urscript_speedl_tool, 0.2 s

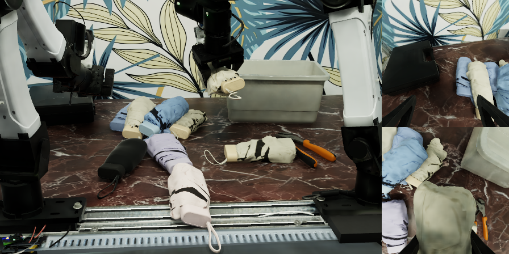R 65 248 997, 6 91 41, 94 -19 29, 54. L -248 275 1045, 4 42 91, 100 5 -6, 94. Camera 416, 0 35 94, 100 0 0

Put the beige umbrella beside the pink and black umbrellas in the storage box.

speedl(in_tool([0.071, 0.093, -0.017, 0.03, 0.09, -0.44]), a=5) # right
rq_move(219) # right
speedl(in_tool([0.020, 0.053, 0.003, -0.12, -0.10, 0.07]), a=5) # left
rq_move(2) # left
